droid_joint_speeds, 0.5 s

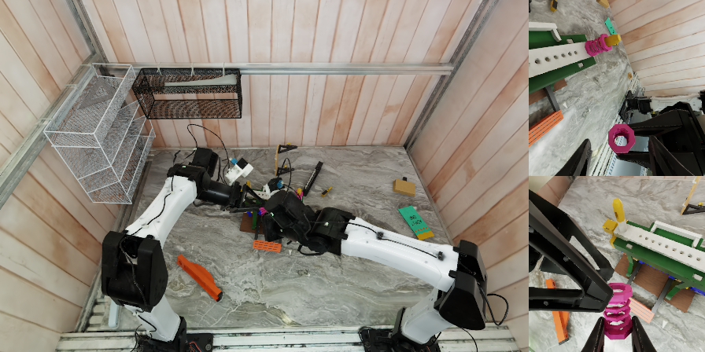R joints 59 92 80 -34 18 35, 271 49 213, 58 42 -70, 37 -90 -23, 24. L joints -13 97 82 -58 64 0, 308 79 229, -8 -91 -41, -37 -36 86, 52. Camera -123 71 887, 63 -2 -78, -2 -100 0

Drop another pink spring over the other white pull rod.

[0.00, 0.00, 0.00, 0.00, 0.00, 0.00, 1.00, -0.05, 0.00, -0.04, 0.02, 0.00, -0.01, 0.44]
